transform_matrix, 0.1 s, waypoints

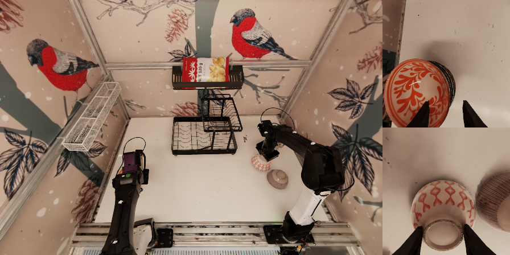R 356 -301 67, 6 -16 -98, -92 -38 1, 47. L 239 372 133, 47 25 -85, 7 -97 -24, 39. Camera -107 112 855, 66 -1 -75, -3 -100 -2
right matrix: 0.377 -0.925 0.057 0.356 -0.910 -0.381 -0.164 -0.301 0.174 0.010 -0.985 0.067; gripper: 0.047
left matrix: 0.879 0.073 0.472 0.239 -0.053 -0.967 0.249 0.372 0.475 -0.243 -0.846 0.133; gripper: 0.039

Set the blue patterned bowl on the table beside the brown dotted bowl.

right matrix: 0.379 -0.924 0.057 0.354 -0.909 -0.383 -0.162 -0.302 0.172 0.010 -0.985 0.061; gripper: 0.001
left matrix: 0.883 0.064 0.464 0.245 -0.061 -0.967 0.249 0.374 0.464 -0.248 -0.850 0.117; gripper: 0.038
